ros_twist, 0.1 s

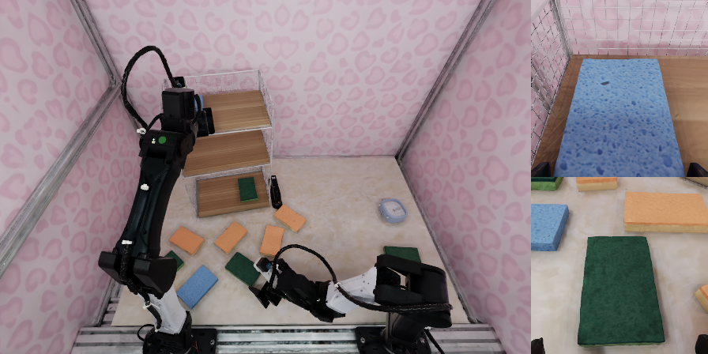R 175 75 55, 50 70 -51, 82 -58 0, 92. L 486 269 441, 90 16 -40, 18 -98 0, 84. Camera -113 57 894, 64 0 -77, -1 -100 -1

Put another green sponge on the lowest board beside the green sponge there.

right_twist: {linear: {x: 0.042, y: 0.047, z: -0.077}, angular: {x: 0.01, y: 0.00, z: 0.03}}
right_gripper: {position: 0.093}
left_twist: {linear: {x: -0.078, y: -0.014, z: 0.027}, angular: {x: 0.00, y: -0.01, z: -0.06}}
left_gripper: {position: 0.085}
